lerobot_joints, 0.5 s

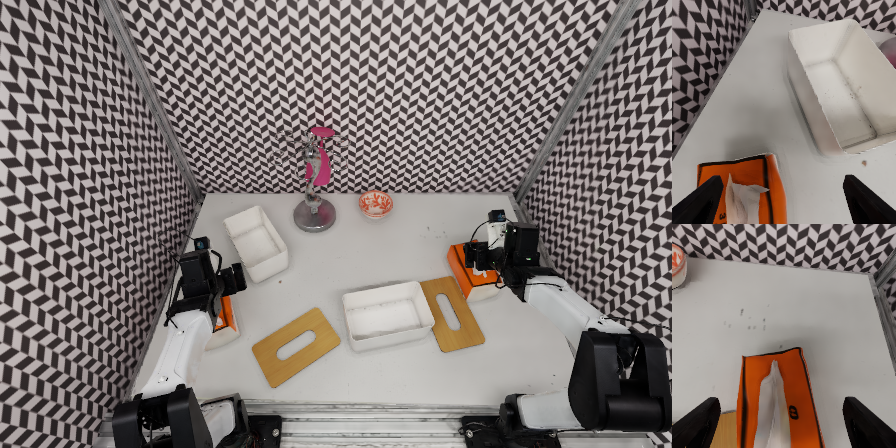R joints -2 82 48 -5 -2 -6, 410 -315 145, 78 -1 -62, 4 -100 6, 90. L joints 12 66 39 -14 -1 -2, 331 382 138, 72 18 -67, 26 -96 2, 90. Camera -118 69 890, 63 1 -77, 0 -100 -1
{"right_j1.pos": -2.3, "right_j2.pos": 81.6, "right_j3.pos": 48.4, "right_j4.pos": -4.8, "right_j5.pos": -2.1, "right_j6.pos": -5.6, "right_grip.pos": 100, "left_j1.pos": 12.5, "left_j2.pos": 65.8, "left_j3.pos": 38.5, "left_j4.pos": -13.6, "left_j5.pos": -1.1, "left_j6.pos": -2.5, "left_grip.pos": 100}

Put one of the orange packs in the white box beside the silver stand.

{"right_j1.pos": -3.5, "right_j2.pos": 106.7, "right_j3.pos": 89.5, "right_j4.pos": -57.0, "right_j5.pos": -5.2, "right_j6.pos": -16.9, "right_grip.pos": 100, "left_j1.pos": 21.5, "left_j2.pos": 82.1, "left_j3.pos": 63.2, "left_j4.pos": -54.9, "left_j5.pos": 1.3, "left_j6.pos": 3.7, "left_grip.pos": 100}
